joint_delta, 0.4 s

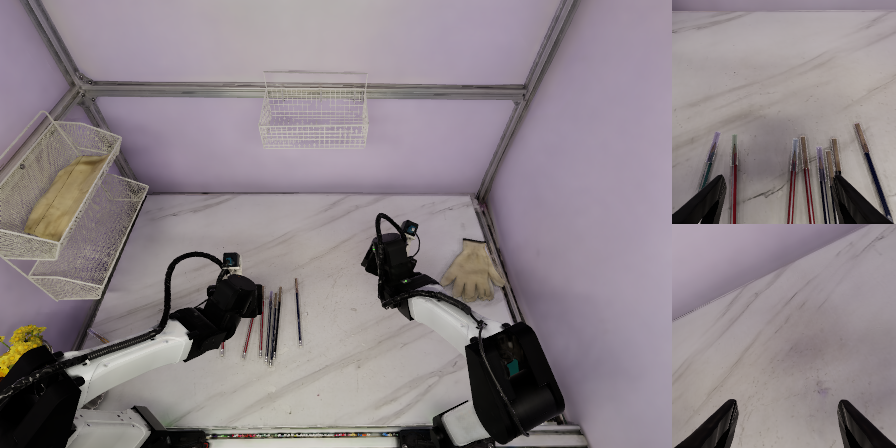R joints 21 86 49 -2 19 37, 403 -200 144, 80 -4 -59, -26 -92 -30, 70. L joints -39 78 38 -6 -31 -26, 321 156 117, 78 3 -62, 2 -100 -2, 72. Camera -117 -57 906, 63 -2 -78, -1 -100 1

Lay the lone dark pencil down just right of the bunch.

R539608697142350732486 L330665744156496196487
